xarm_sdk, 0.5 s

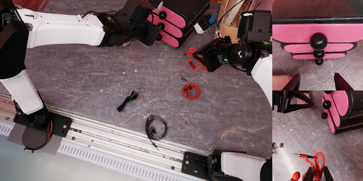R 318 -159 165, 38 56 -73, 81 -58 -2, 13. L 402 14 138, 74 -31 -60, -40 -92 -2, 53. Camera -89 -65 704, 39 11 -92, 27 -96 0
right.set_servo_cartesian([317.7, -158.7, 165.0, -178.3, -43.0, 53.1])
right.set_gripper_position(127)
left.set_servo_cartesian([401.8, 14.3, 137.7, -178.3, -53.0, -24.9])
left.set_gripper_position(499)

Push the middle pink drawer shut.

right.set_servo_cartesian([317.7, -158.7, 164.9, -178.1, -43.0, 53.0])
right.set_gripper_position(0)
left.set_servo_cartesian([386.6, 16.8, 163.3, -179.1, -48.7, -25.1])
left.set_gripper_position(494)
